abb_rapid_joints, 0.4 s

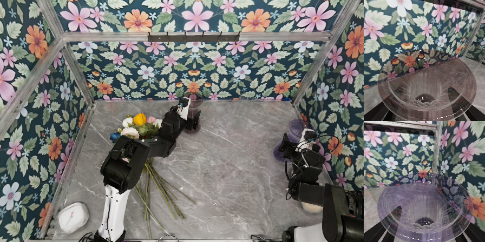R joints -14 82 19 58 0 1, 378 -402 166, 97 -25 -9, -25 -97 0, 86. L joints -26 123 72 44 1 -1, 539 27 162, 88 -47 -11, -47 -88 1, 85. Camera -119 61 886, 63 0 -77, 0 -100 0
T_ROB_R: MoveAbsJ [-13.8,82.0,19.1,58.3,0.2,0.7], vmax, fine, tool0;
T_ROB_R: g_MoveTo 85.7;
T_ROB_L: MoveAbsJ [-26.3,122.8,72.4,44.5,0.9,-0.6], vmax, fine, tool0;
T_ROB_L: g_MoveTo 85.2;

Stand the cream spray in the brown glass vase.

T_ROB_R: MoveAbsJ [-13.9,54.8,8.6,40.9,-3.3,0.9], vmax, fine, tool0;
T_ROB_L: MoveAbsJ [-26.9,108.5,53.3,47.3,-2.2,-2.7], vmax, fine, tool0;
T_ROB_L: g_MoveTo 86.2;
